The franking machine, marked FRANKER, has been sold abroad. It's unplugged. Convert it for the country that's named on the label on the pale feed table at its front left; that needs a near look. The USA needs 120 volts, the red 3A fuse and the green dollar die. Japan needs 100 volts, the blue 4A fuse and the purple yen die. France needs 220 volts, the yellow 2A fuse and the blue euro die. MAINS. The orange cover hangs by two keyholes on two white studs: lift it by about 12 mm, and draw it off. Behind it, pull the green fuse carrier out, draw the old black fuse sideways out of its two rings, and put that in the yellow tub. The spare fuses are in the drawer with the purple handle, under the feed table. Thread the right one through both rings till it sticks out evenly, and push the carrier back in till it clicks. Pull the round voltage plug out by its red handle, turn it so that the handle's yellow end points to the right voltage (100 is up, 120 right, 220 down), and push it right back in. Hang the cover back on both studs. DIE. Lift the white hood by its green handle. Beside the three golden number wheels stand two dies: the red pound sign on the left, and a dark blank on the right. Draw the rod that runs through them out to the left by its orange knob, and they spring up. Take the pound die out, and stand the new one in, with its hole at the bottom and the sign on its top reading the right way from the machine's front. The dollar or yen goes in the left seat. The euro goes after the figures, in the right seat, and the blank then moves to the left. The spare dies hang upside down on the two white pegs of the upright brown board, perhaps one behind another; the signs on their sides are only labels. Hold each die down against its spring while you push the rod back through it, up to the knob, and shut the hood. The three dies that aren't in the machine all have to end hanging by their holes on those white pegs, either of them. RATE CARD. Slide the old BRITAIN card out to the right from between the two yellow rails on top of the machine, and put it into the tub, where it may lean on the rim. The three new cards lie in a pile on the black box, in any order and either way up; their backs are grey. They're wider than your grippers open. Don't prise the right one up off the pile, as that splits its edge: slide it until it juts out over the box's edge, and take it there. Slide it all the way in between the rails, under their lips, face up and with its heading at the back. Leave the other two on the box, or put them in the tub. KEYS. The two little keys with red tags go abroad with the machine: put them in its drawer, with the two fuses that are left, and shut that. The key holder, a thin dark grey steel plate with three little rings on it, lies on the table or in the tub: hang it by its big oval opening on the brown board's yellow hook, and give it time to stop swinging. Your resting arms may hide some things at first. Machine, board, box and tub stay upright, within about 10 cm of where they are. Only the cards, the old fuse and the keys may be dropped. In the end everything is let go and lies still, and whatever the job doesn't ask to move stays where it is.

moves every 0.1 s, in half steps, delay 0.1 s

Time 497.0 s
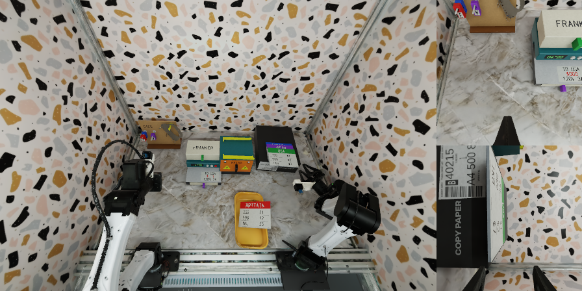C551 R610696371461509592502401511050 L438667341498570571600498504000

R492544485498494496500
R492538485494496500500
R493534486493496505500
R493538486491498508500
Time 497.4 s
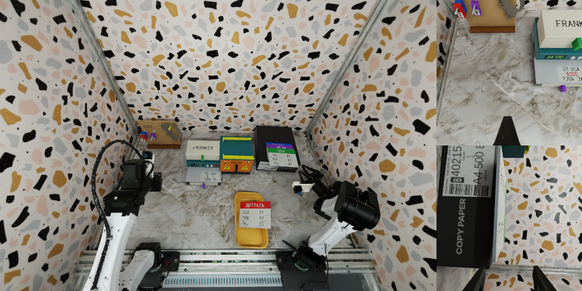C551 R610697371460507591496400506050 L438667341498570571600498504000

R495540485488498508500
R496542486486498509500
R495536488488498508500
R495526493491498508500
